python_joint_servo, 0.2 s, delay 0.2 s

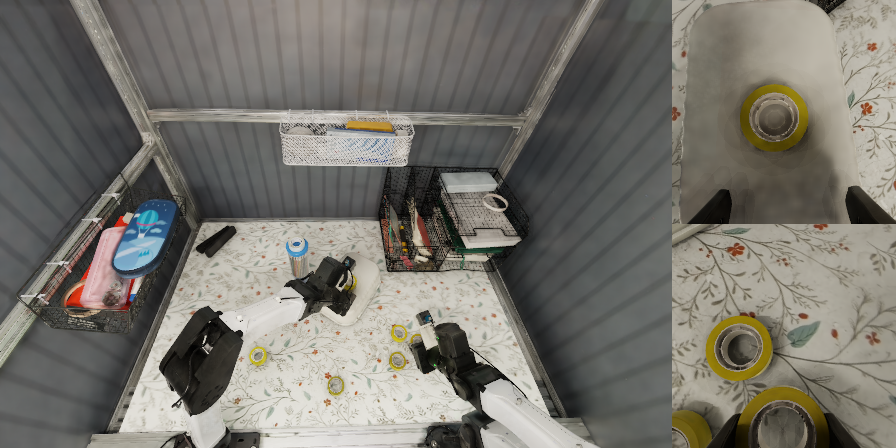R joints 16 53 12 -8 0 -1, 228 -229 36, 61 20 -77, 32 -95 1, 48. L joints -40 106 71 -17 -2 0, 363 -4 98, 47 -39 -79, -64 -77 0, 71. Camera -53 37 871, 67 -3 -74, -3 -100 2
right.servo_j([0.287, 0.932, 0.205, -0.140, 0.001, -0.025])
right.gripper.move(0.048)
left.servo_j([-0.704, 1.853, 1.238, -0.298, -0.029, -0.004])
left.gripper.move(0.071)

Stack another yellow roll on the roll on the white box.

right.servo_j([0.394, 1.038, 0.409, -0.230, 0.030, 0.020])
right.gripper.move(0.002)
left.servo_j([-0.759, 1.631, 1.016, -0.264, 0.003, 0.044])
left.gripper.move(0.072)
